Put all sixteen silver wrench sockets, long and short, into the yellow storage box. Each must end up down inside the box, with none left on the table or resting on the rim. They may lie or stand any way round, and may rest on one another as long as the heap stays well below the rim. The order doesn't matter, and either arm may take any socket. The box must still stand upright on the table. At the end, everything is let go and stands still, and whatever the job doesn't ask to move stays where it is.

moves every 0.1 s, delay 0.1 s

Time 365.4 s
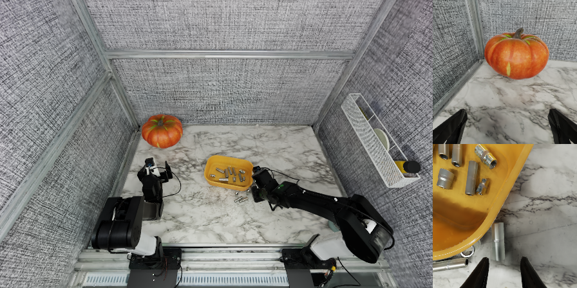C552 R556709344490587548596496528035 L435687368477518596597501523093

R492494504503498505500
R492495503503498504500
R494495502502499503500
R496496501
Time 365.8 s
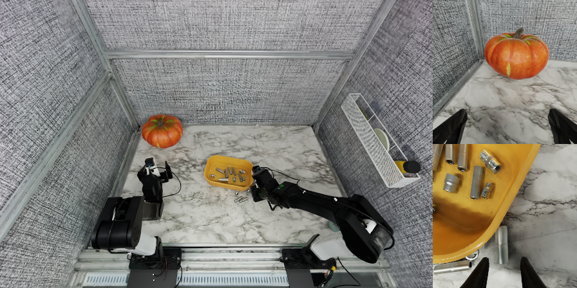C552 R554709345487586549596498529035 L435687368477518596597501523093

R498496500
R499496500
R500497500
hold
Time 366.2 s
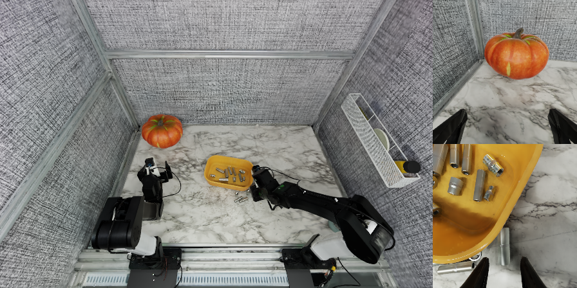C552 R554708345486586549596499529035 L435687368477518596597501523093

hold
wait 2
R501507500500497500500
R501512501500494500500
R501512501500494500500
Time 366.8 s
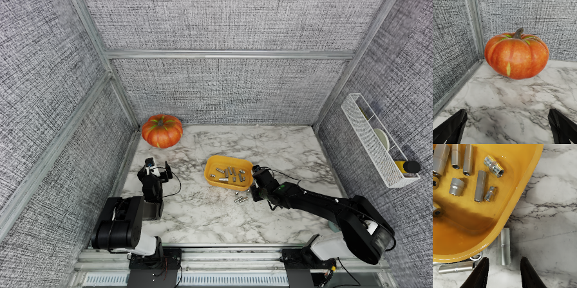C552 R554708345485586549595500530035 L435687368477518596597501523093

R499512503500495500500
R498512503500497500500
R498514502
R500515501
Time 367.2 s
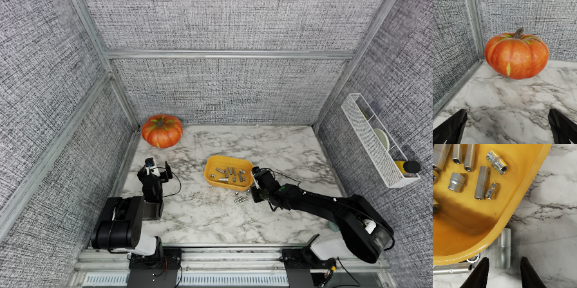C552 R554711345482585549594500534035 L435687368477518596597501523093

R500515501
R500515501
R500513501
R500510501
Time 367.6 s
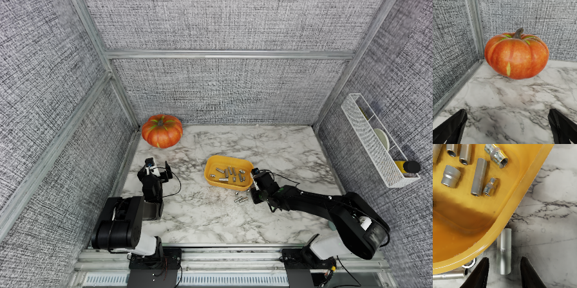C552 R554714345482585549594500534035 L435687368477518596597501523093

R500507501
R501506501
R501507500
R501507499
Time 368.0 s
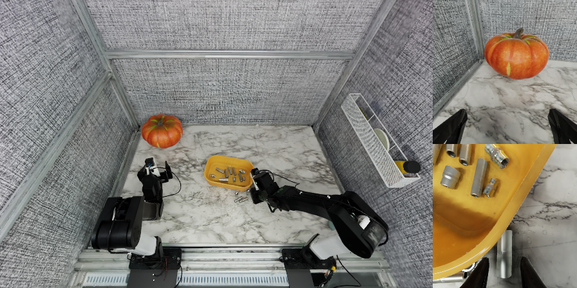C552 R553714345482585550594500534035 L435687368477518596597501523093

R502506499
R501504499
R501501500
hold
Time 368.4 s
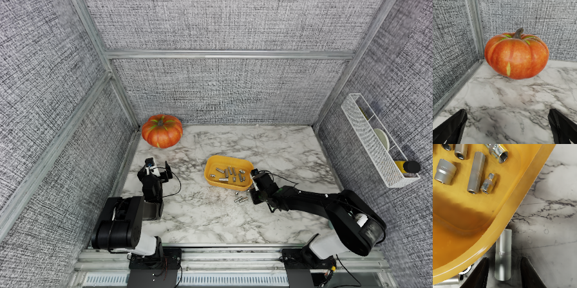C552 R554715345482586549594500534035 L435687368477518596597501523093

hold
hold
R500500500500500500466
R500500500500500500466
R500500500500500500486
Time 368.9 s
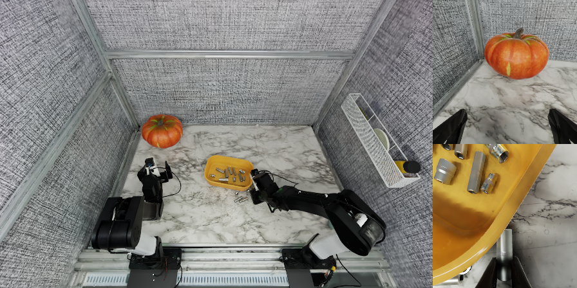C552 R554716345482586549594500535016 L435687368477518596597501523093

R500500500500500500486
R500500500500500500486
R505492498
R510484495
R517474492
R519465490
R519463489500492499490
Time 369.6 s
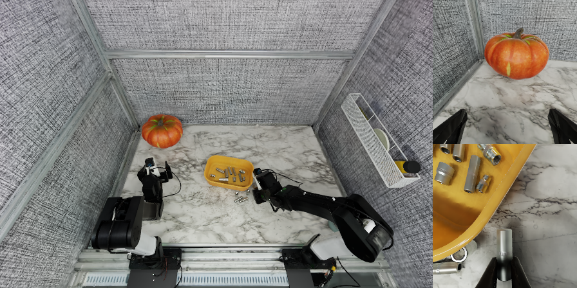C552 R557711345482585549594500534016 L435687368477518596597501523093

R518465488498485497490
R508466492497477496490
R496464496497472497490
R483469500497469497490
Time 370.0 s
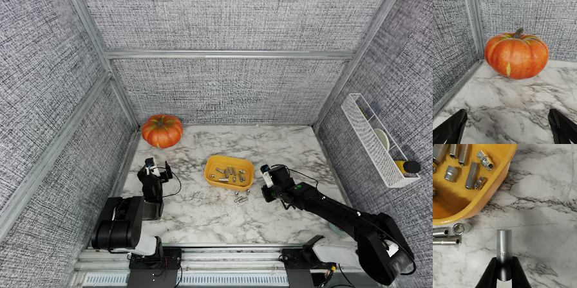C552 R563701343479586547590498544016 L435687368477518596597501523093

R477475501497468497490
R473486502496468497490
R472492502496469497490
R472494503497469498490
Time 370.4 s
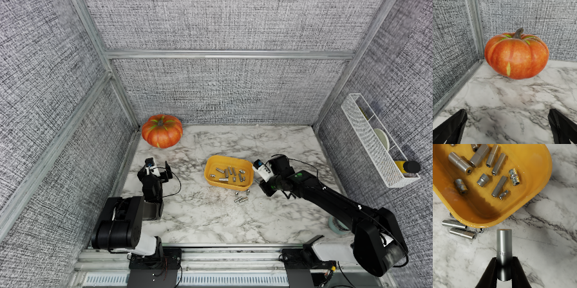C552 R556695346469589535571497570016 L435687368477518596597501523093

R471494504498469498490
R471494505498469499490
R470496505498469499490
R470497504498469499490
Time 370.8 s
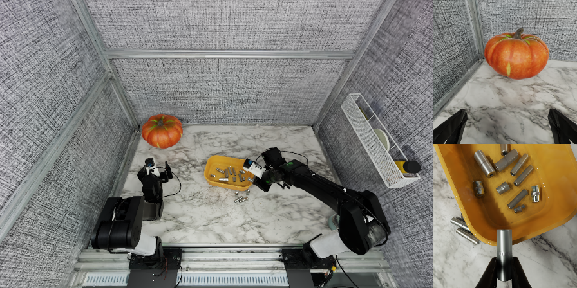C552 R550696349465590525552497585016 L435687368477518596597501523093

R470498502498469499490
R469499501497469499490
R469500500497470499490
R470502499497471499490
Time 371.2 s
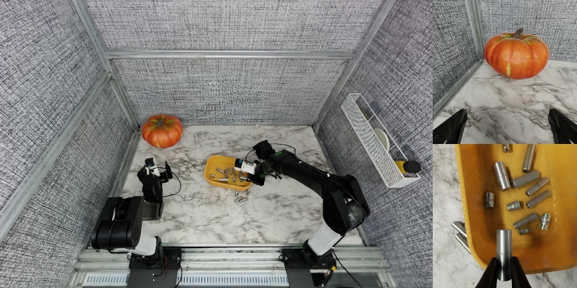C552 R543697354462592514527497596016 L435687368477518596597501523093

R472503497496472499490
R472504496496474500490
R472505496495476500490
R472510496496482500490
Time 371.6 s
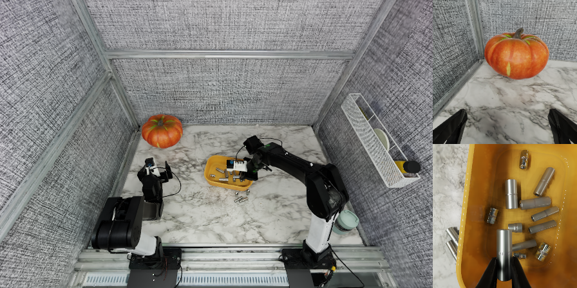C552 R535700358462592504503497600016 L435687368477518596597501523093

R473514495496488500490
R476515494496492501490
R480510495496495501490
R485507497498497502490
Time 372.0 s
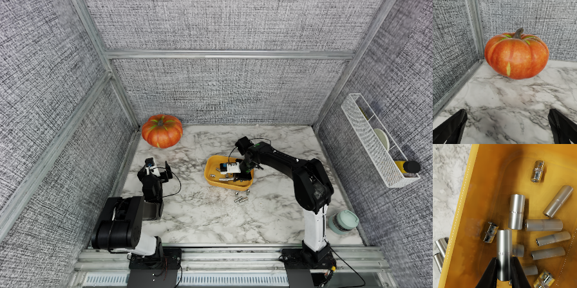C552 R529707358464593497491500600016 L435687368477518596597501523093

R488505497498498503490
R490505496499498503490
R492508493498498502490
R493511491496498501490
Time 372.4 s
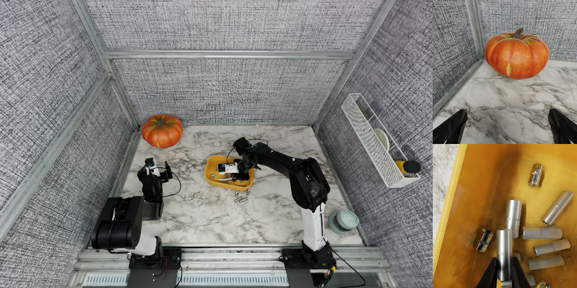C552 R527709360463593499491498600016 L435687368477518596597501523093

R494512490496498501490
R494513490496498501490
R496513490496498500490
R496510490496498500490
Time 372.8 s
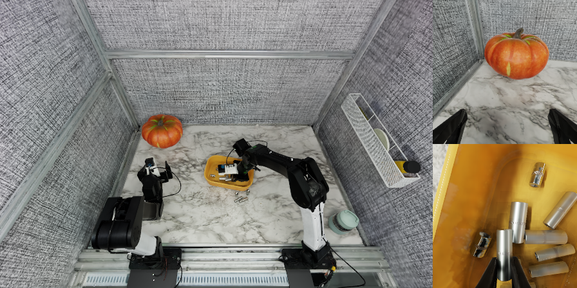C552 R527712360462593498490499600016 L435687368477518596597501523093

R495505491497498500490
R496505491497498500490
R496504491497498500490
R496505490496498500490
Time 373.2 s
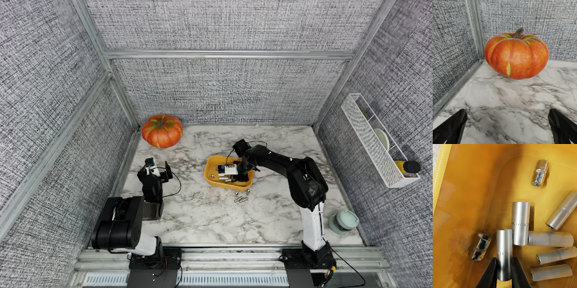C552 R526712360462592498490498599016 L435687368477518596597501523093

R497505491496499500490
R498504492497499500490
R501503494497500499490
R501500496
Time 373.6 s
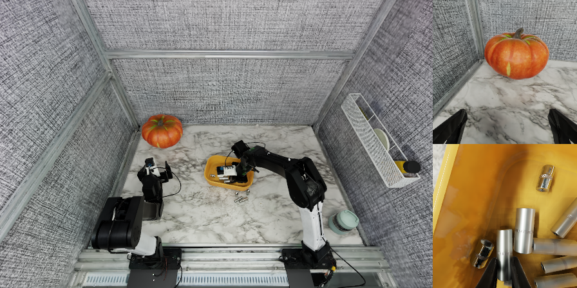C552 R525713358462592496489499599016 L435687368477518596597501523093

R500497499
R500497499
R500496500
R500497500
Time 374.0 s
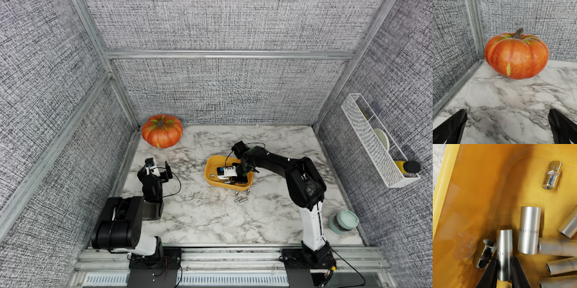C552 R526714358462592495489501599016 L435687368477518596597501523093

R500497500
R499497501
R499497501
R499497501
R499497502
R499488501501500500514
R499480502501500500507
R499470502503498498505
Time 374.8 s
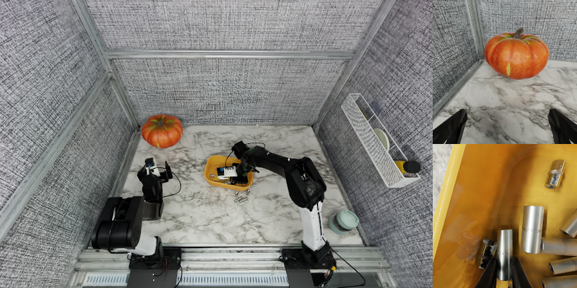C552 R526712357462592494489502599025 L435687368477518596597501523093

R500463500503496495500
R501459498505494493500
R504457497506493491500
R508460493506492489500
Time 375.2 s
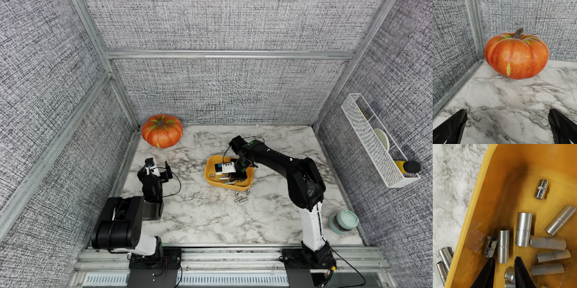C552 R524704358465594494486501599022 L435687368477518596597501523093

R510462490505491488500
R513461483506489485500
R515459476507488483500
R518470467507487482500
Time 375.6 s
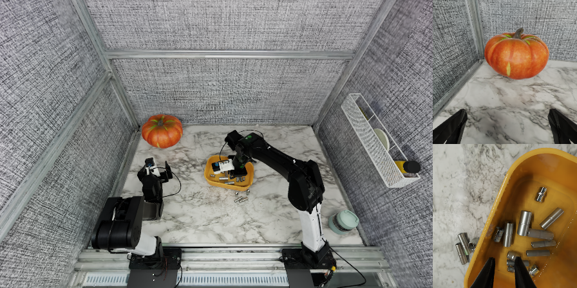C552 R524692353478597495476499597022 L435687368477518596597501523093

R520481463507487482500
R521498467507489483500
R520512473506490484500
R518523480507491485500
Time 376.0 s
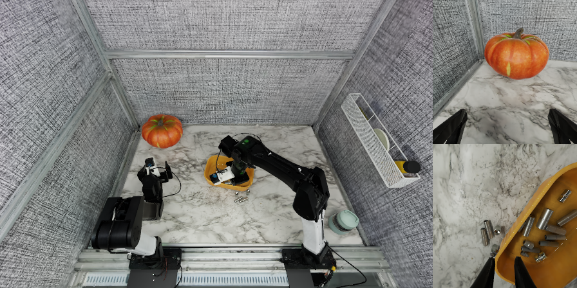C552 R526688342491600497464500593022 L435687368477518596597501523093

R514527486508491486500
R509527493509491489500
R505524499510491491500
R503521504510492493500
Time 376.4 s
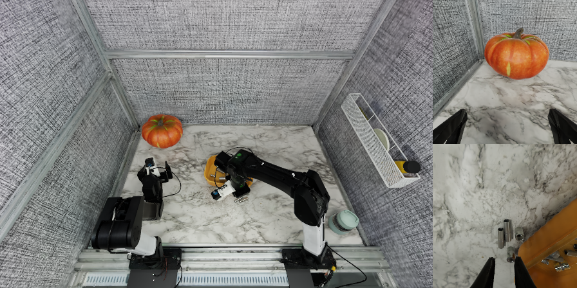C552 R530698334507600498456505590022 L435687368477518596597501523093

R503518505509494495500
R503517506507495496500
R503516507506496496500
R502514507505496496500
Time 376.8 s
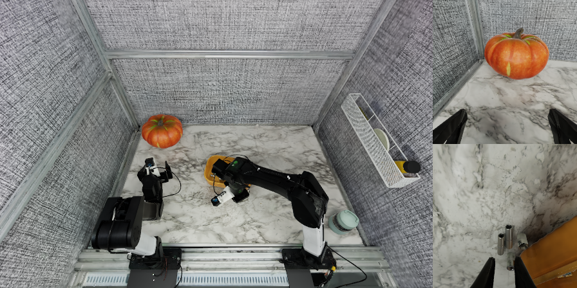C552 R530703333511599503452502588022 L435687368477518596597501523093

R502515506504496496500
R504517504503496495500
R505519504502497495500
R505519503502497495500
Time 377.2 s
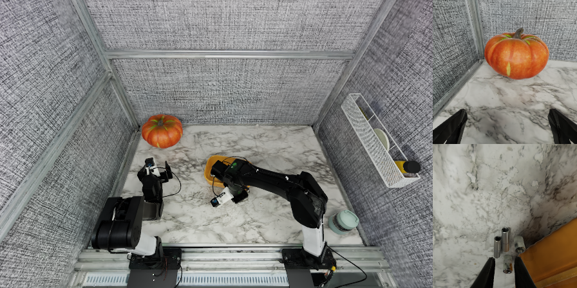C552 R530705333512599506450501587022 L435687368477518596597501523093

R504516504502497496500
R504513503502497496500
R504511503502497496500
R505510503501498496500
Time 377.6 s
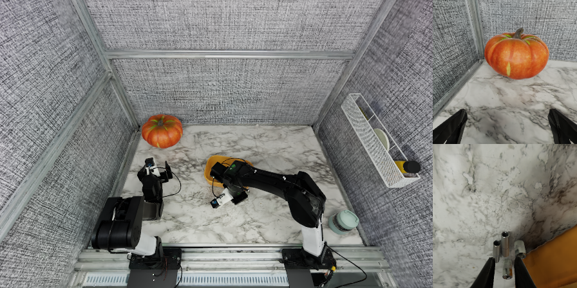C552 R529706334512599507450500587022 L435687368477518596597501523093

R506510503501498496500
R506510503501498496500
R505508502501498497500
R503504502
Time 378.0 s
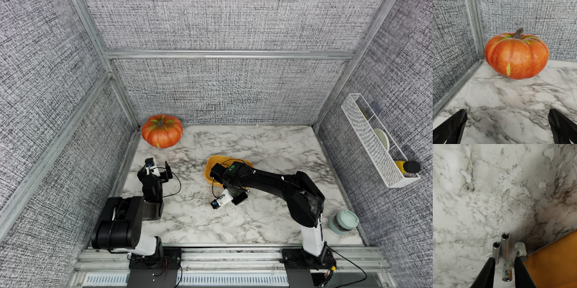C552 R530708334515599507449501586022 L435687368477518596597501523093

R501501502
hold
hold
hold
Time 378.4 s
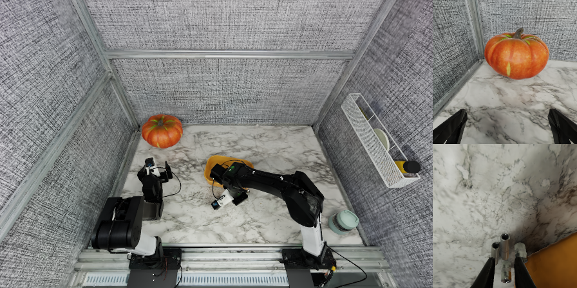C552 R531709334515598508448501585022 L435687368477518596597501523093

hold
R501506500500501500500
R501511500500502500500
R502511500
R500511501
R499509502
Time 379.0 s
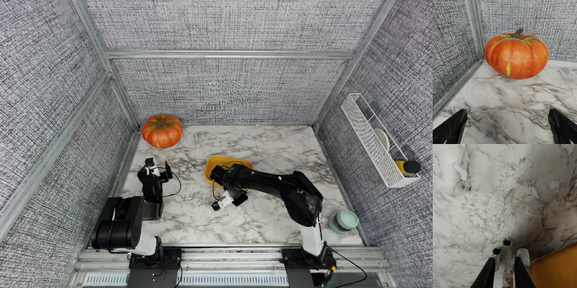C552 R531712334516598508448502585022 L435687368477518596597501523093

R499509502
R500510501
R500510501
R500509501
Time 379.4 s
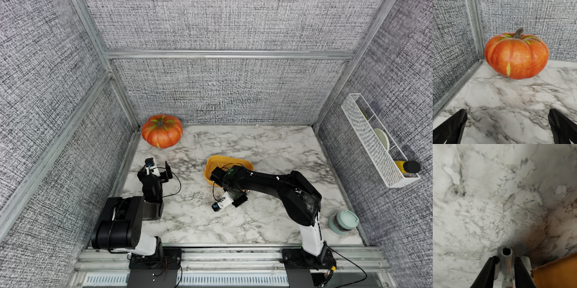C552 R531715334516598508448502585022 L435687368477518596597501523093

R499506502
R499503502
hold
hold
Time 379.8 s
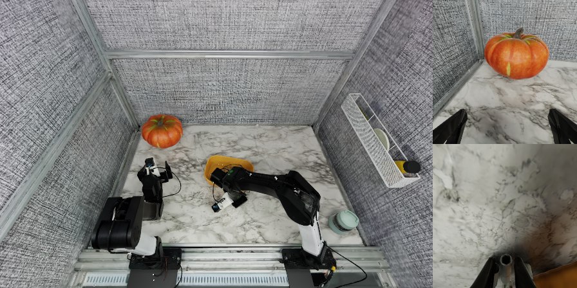C552 R531716334516598508448501585022 L435687368477518596597501523093

hold
hold
R500500500500502500478
R500500500500501500478
R500500500500501500490
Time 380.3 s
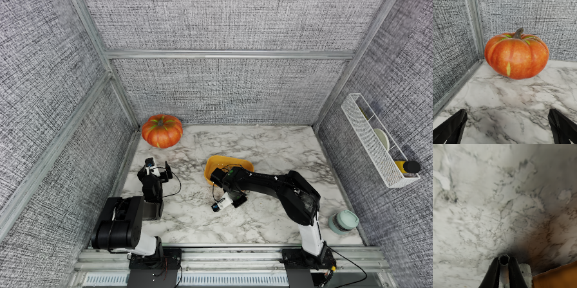C552 R531716334515598508448501586011 L435687368477518596597501523093

R500500500500501500490
R500500500500500500490
hold
hold
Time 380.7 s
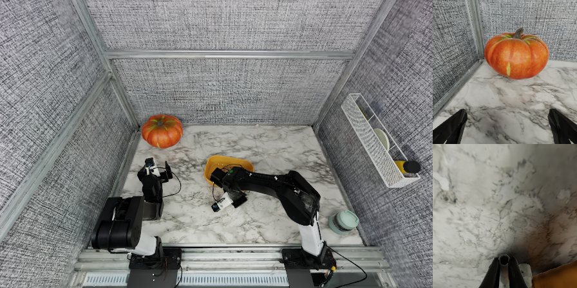C552 R531716334515598508449501586011 L435687368477518596597501523093

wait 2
R500490500499500501490
R500480500
R499462500498503506490
R499445501497505511490
R498431502496509517490
R496421503495511521490
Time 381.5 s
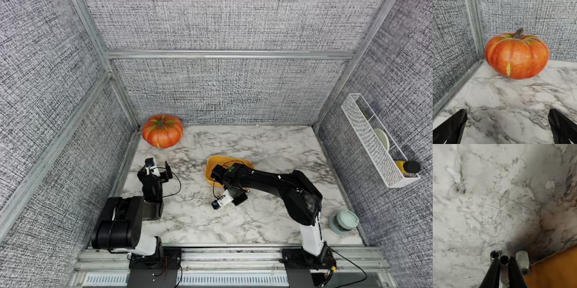C552 R531710335513599505451501587011 L435687368477518596597501523093

R490431507494510521490
R487447509493509518490
R482467514492508517490
R477479519491508517490
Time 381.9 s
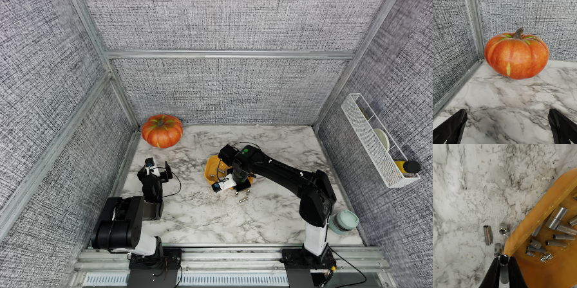C552 R528691341493600503462494592011 L435687368477518596597501523093

R473495524491508518490
R471504527491509518490
R472504525493508518490
R468504528495508520490
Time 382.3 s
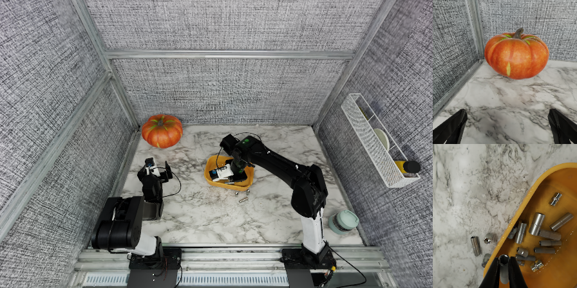C552 R522691349480598496471498596011 L435687368477518596597501523093

R466506530496508521490
R465507532497508521490
R467512531497508520490
R470512528498507519490
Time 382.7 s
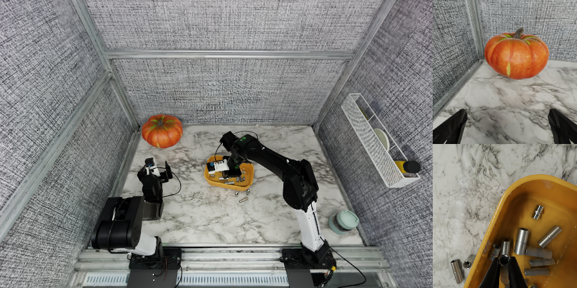C552 R516698357467594492480501598011 L435687368477518596597501523093

R472509525499506518490
R475505522500505516490
R480500516500503513490
R484500511501502511490
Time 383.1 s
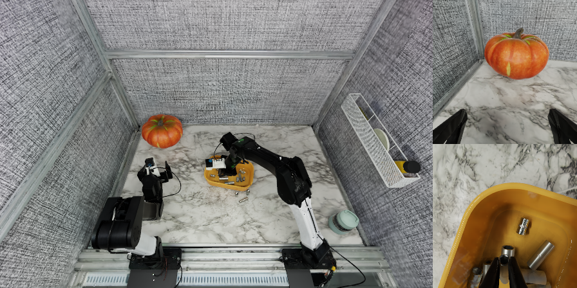C552 R511705363457590492487503599011 L435687368477518596597501523093

R487500508501501509490
R490504506501500507490
R492506505500500506490
R494507503499500505490
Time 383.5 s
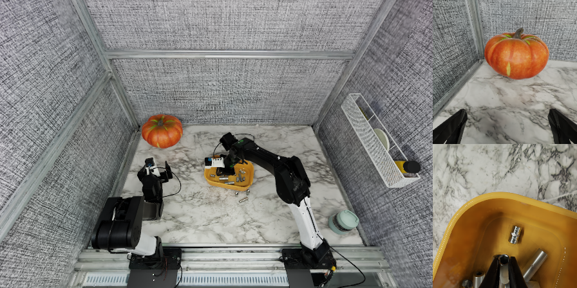C552 R508706365452588494488501599011 L435687368477518596597501523093

R495508502499500505490
R495506503499500505490
R494503503500501505490
R494500504500500505490
